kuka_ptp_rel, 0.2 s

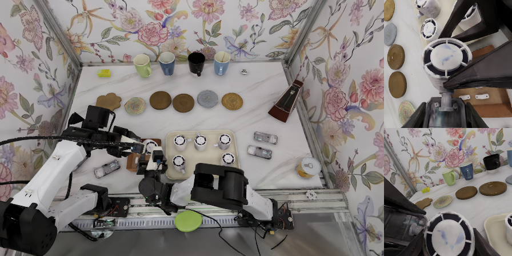R joints 86 126 60 65 73 22, 196 135 125, 98 22 -1, 20 -92 -34, 53. L joints -9 57 42 -49 29 93, 212 194 132, 32 -53 -79, -87 17 -47, 43. Camera -137 -41 878, 50 3 -87, 7 -100 0

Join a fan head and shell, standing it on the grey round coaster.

R: PTP_REL {A1 -0.24, A2 0.36, A3 -0.27, A4 -1.05, A5 -0.40, A6 -0.35}
R: GRIP(12.3)
L: PTP_REL {A1 -0.06, A2 -0.35, A3 0.42, A4 -0.12, A5 2.12, A6 0.24}
L: GRIP(0.0)
